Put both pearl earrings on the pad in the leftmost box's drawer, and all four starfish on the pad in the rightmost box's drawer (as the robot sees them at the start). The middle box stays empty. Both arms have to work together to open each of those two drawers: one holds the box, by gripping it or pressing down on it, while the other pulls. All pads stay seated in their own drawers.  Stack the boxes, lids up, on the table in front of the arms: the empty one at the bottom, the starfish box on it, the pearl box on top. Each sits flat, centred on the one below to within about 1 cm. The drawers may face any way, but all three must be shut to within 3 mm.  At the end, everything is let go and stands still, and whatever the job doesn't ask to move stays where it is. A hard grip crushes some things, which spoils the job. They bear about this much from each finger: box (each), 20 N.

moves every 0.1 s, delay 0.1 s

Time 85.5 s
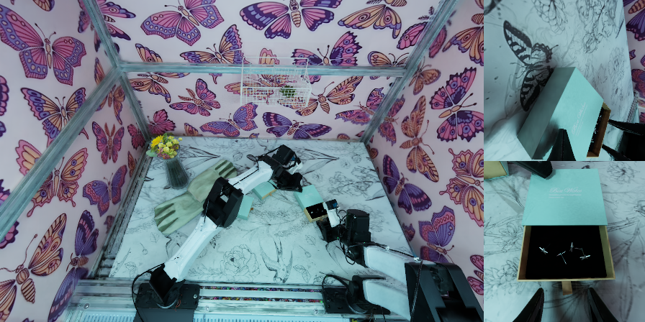C550 R580707348476568570595501532046 L564700378573568488558431456000

L496507501
L496507501
R499503503 L496507501
R496505506 L496507501
R494503511 L496507501
R494498517 L496507501
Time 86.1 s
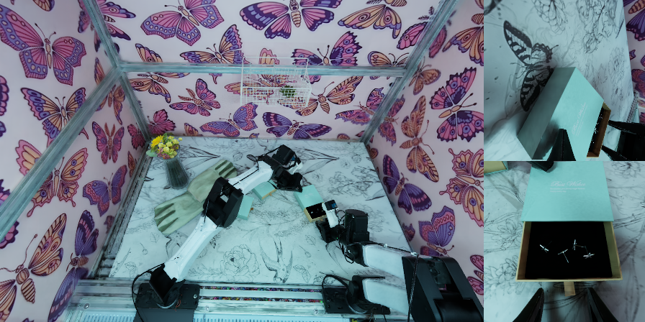C550 R579710348475570567594502533046 L564700379573568488558431456000

R496491524503502500500 L496507501
R496490526503502500500 L496507501
R495489527503502500500 L496507501
R494488528503502500500 L496507501
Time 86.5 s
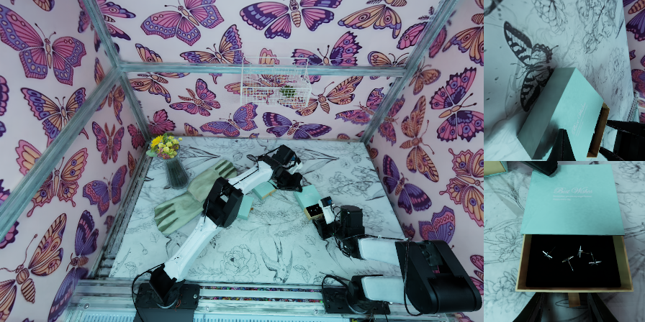C550 R577709353475570567594502534046 L564700379573568489558431456000

R494488528503502500500 L496507501
R495488528503502500500 L496507501
R495490526502503500500 L496507501
R496492524502503500500 L496507500
